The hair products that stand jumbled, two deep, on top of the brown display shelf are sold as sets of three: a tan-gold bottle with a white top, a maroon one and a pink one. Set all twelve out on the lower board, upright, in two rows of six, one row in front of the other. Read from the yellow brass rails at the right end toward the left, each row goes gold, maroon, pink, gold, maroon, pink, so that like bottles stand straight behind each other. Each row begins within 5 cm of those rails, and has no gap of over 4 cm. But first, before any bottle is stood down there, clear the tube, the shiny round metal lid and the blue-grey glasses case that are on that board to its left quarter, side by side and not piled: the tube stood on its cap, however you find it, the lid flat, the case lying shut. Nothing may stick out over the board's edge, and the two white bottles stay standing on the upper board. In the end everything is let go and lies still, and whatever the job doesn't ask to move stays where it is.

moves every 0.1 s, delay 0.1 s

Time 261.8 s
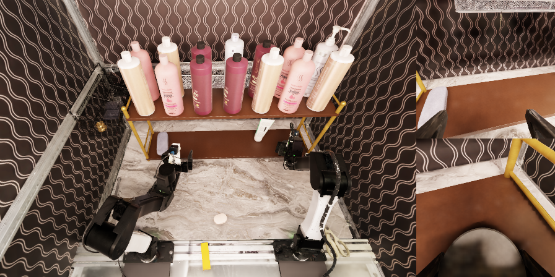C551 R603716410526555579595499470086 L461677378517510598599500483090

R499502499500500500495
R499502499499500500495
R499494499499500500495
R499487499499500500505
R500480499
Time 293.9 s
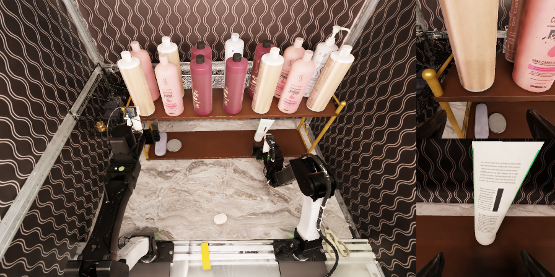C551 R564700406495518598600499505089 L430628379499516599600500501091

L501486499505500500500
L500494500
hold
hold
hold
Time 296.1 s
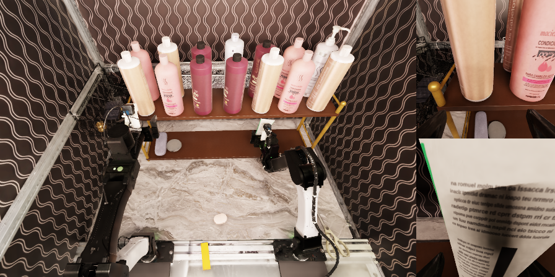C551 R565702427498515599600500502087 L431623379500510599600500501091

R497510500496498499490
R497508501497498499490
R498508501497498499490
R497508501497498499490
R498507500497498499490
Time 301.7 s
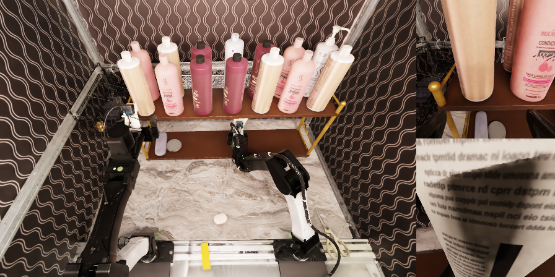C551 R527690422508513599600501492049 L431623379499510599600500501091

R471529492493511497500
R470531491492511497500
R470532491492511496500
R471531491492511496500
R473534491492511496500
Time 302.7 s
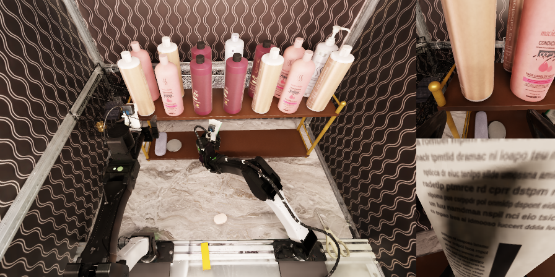C551 R497692417522513597597505477049 L431623379499510599600500501091

R503538496493505494500
R504540497493504494500
R503540497494503494500
R503539497494503494500
R502536497494502494500
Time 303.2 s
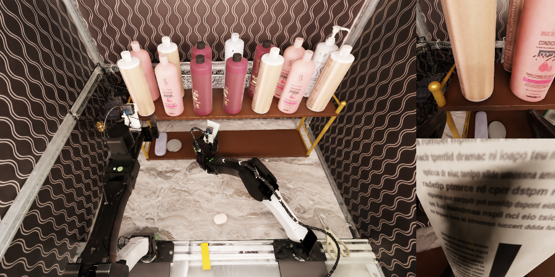C551 R497696416525515596597503474049 L431623379499510599600500501091

R501533497495502495500
R502529498495502496500
R503527498495502496500
R504525498495502496500
R505526498495502495500
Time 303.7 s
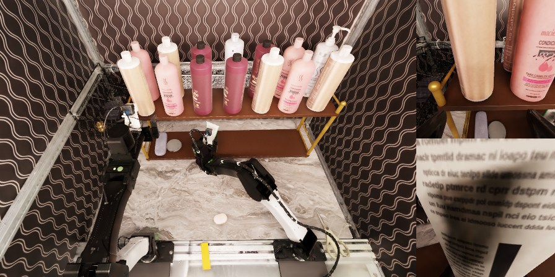C551 R496698416525515596597503474049 L431623379499510599600500501091

R505526497495502495500
R505526497495502495500
R505524498495502495500
R504519498496502496500
R503510499498501498500
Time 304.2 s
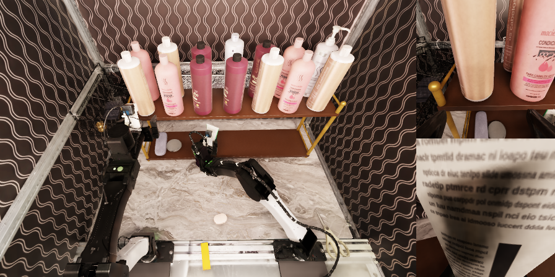C551 R497703416527517595596499473049 L431623379499510599600500501091

R501502500
R501502500
R501502500
R501502500
R501502500
R501502500
R501502500
R501502500
R501502500
R501502500
R501502500499500499530
R501502500499500499530
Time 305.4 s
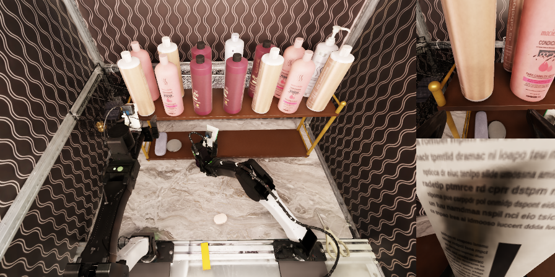C551 R497704416527517595596499472054 L431623379499510599600500501091

R501501500499500499518
hold
hold
hold
R496498489
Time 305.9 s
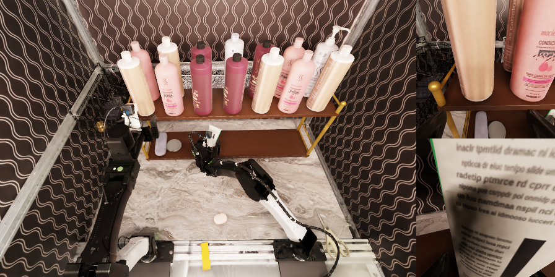C551 R497705415528518594596497472078 L431623379499510599600500501091

R492495478
R489492464
R485484455501498501500
R485469453503498504500
R494451460506498506500 L504504500
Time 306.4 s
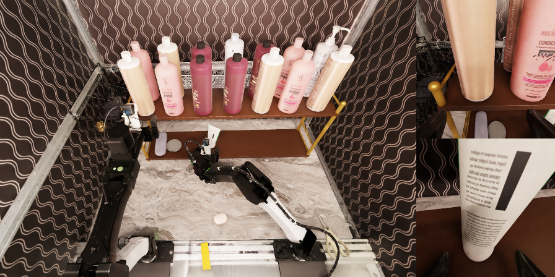C551 R494710405527521594596490475078 L431623379499510599600500501091

R504442466506497507500 L508509501
R511441469506496507500 L510512501
R515440475506495507500 L516516502
R514440478506493506500 L520517502502499500500
R514442480505491505500 L524520503
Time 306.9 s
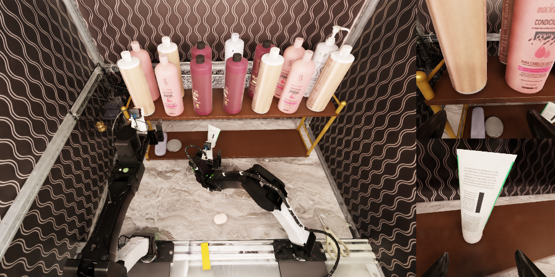C551 R497696392522519596597493479078 L435630379501514599600500499091

R508455487504492505500 L514509502503497499500
R508455489504491505500 L513510503503496499500
R511456491504489504500 L516513504503496499500
R518453489503488502500 L521522505502496499500
R513456493504490504500 L516517504501497499500
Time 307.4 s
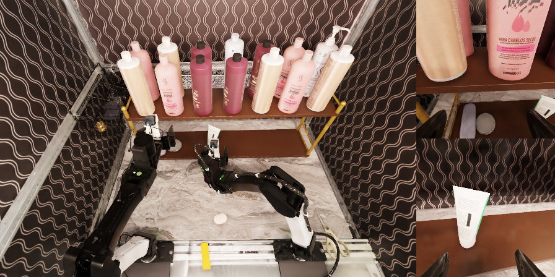C551 R502684386514517598599494487078 L445640380502514599600501498091

R514453496504491505506 L514515504502496499500
R517456496504491504506 L516513504504496498500
R522456494503490502500 L521520505503496498500
R517463495502492502500 L517516504502498499500
R517461494502491501500 L515514504502497499500
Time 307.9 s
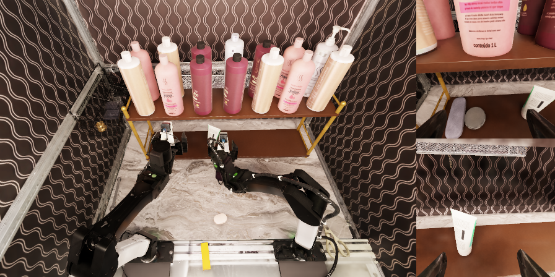C551 R511667385504514599600498496083 L457653382502518598600502497091

R518464493501490500500 L517513504504496498500
R523463492501489499500 L523520505503497498500
R518469494501491500500 L517517504502497499500
R517467493501490500505 L515516504502497498500
R516469492501489499505 L517513504503496497500
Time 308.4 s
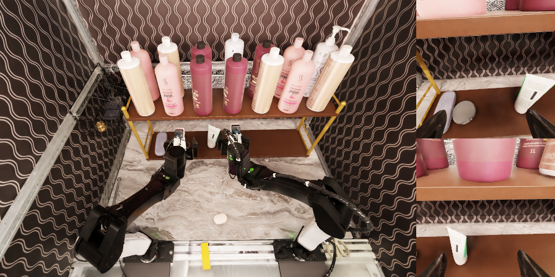C551 R518655385498512599600500502084 L464661383502518598600503498091

R521465491500488498500 L523521505503497498500
R517471491501491499500 L518518503502498498500
R517470490501491500500 L516518504502497498495
R515470491501489499500 L518515504503497497495
R519463490501488499500 L524521506502497498500
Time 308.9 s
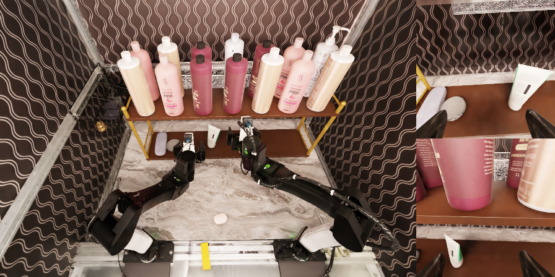C551 R525645383490512599600499510087 L472671384501518598600502499089

R516465491502491500500 L519515504502498498500
R515459490503490502500 L518513506502497498500
R514459490503489501500 L521509508504497496500
R518456489503488501500 L527516510503497496500
R518458489504490501505 L530520511502498497500
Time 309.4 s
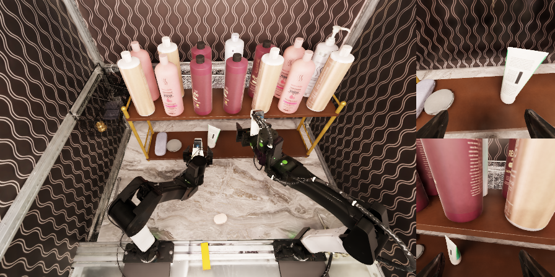C551 R534635383482513598598498518087 L483684385500520598600504499087

R511463488504490501505 L526516512503497497500
R504473489503491501500 L522509512503497496500
R501480491502492500500 L518505510503497496500
R502482491502494501500 L514502509503498496500
R502481491503495501500 L511501510503498497500
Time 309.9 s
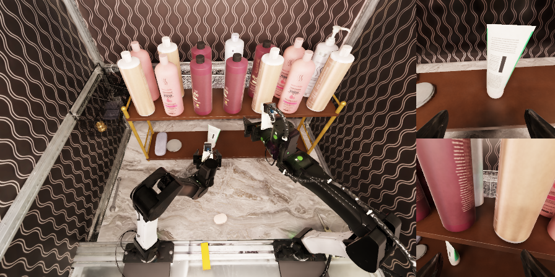C551 R538628382477514596597498524092 L491692388500521598600503499087

R502481491504496502500 L509502510502498498500
R502480491505496502500 L509501510502498498500
R502480491505497502500 L509500510
R502479491505497503500 L508500509
R502479491505498503500 L508501509
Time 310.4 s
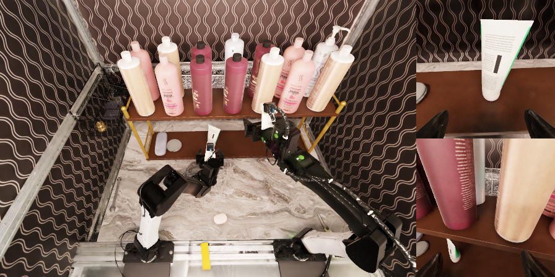C551 R538629382475515596597497525092 L493695390499520598600502500087

R502481493505498503500 L508502508
R501486496504499502500 L506500507
R500494499 L504499505
L503497504
L503497504
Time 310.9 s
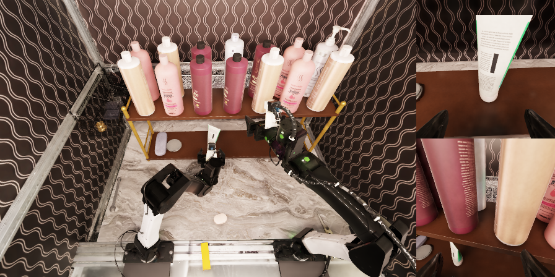C551 R539623380473510596596499527092 L495696392499520598600502500087

L503497504
L503497504
R499502501 L502498503
R499503501
R500503501
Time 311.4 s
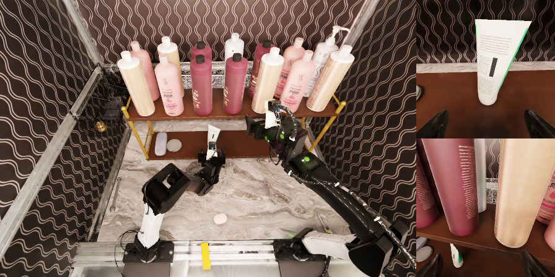C551 R539622380473509596596499527092 L495695393499519598600501501087

R499504501
R499504501
R499504501
R499504501
R499504501 L502502512
R499504501 L503504524
R500503501 L503507537
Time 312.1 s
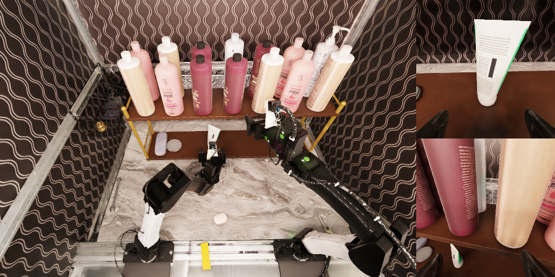C551 R539623380473509596596499527092 L497695395498518598600500502087

R500503500 L500510542
R500502500 L498513544498502502500
R500502500 L500512529497503504500
R500502500 L502513524496504504500
R500502500 L502512521496504504500
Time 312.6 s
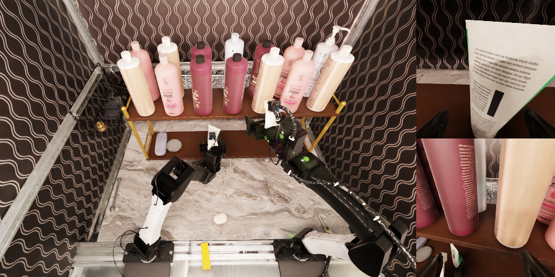C551 R539623380473509596596499527092 L496697410496516599600498504087

R500502500 L503511522497504504500
R500502500 L498511515497503504495
L497511507496502504495
L499509502496502504490
L500507501497502503490
